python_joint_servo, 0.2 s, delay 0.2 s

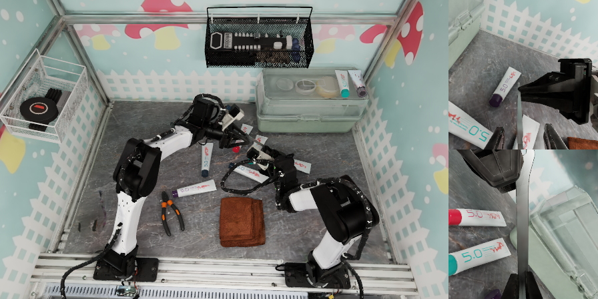R joints 24 97 29 54 11 -47, 406 -154 125, 94 24 -24, 34 -57 75, 8. L joints -27 128 96 -5 64 12, 423 -71 163, -5 -96 -29, -93 -6 36, 30. Camera -167 -17 970, 56 2 -83, 3 -100 0
right.servo_j([0.422, 1.690, 0.508, 0.941, 0.184, -0.823])
right.gripper.move(0.008)
left.servo_j([-0.471, 2.238, 1.673, -0.090, 1.108, 0.207])
left.gripper.move(0.030)

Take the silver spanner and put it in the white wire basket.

right.gripper.move(0.000)
left.servo_j([-0.502, 2.270, 1.698, -0.037, 1.050, 0.140])
